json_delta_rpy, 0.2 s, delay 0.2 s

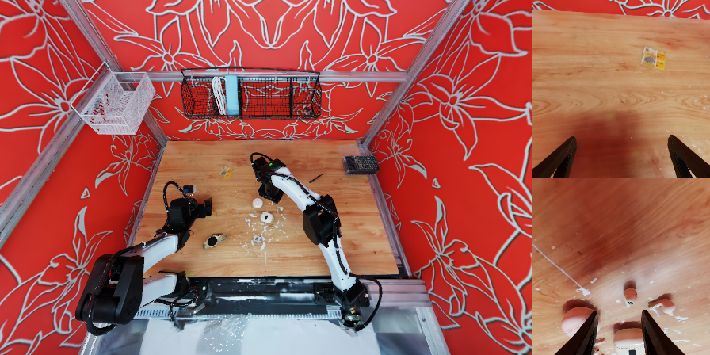R 369 -29 39, 0 0 -100, -42 -91 0, 44. L 340 291 56, 83 -3 -55, 1 -100 7, 95. Camera -3 -15 850, 51 1 -86, 4 -100 1

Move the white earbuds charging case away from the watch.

{"right": {"position": {"x": -12.1, "y": 5.8, "z": 4.9}, "rotation": {"roll": 0.4, "pitch": 0.1, "yaw": 1.1}, "grip": 0.79}}
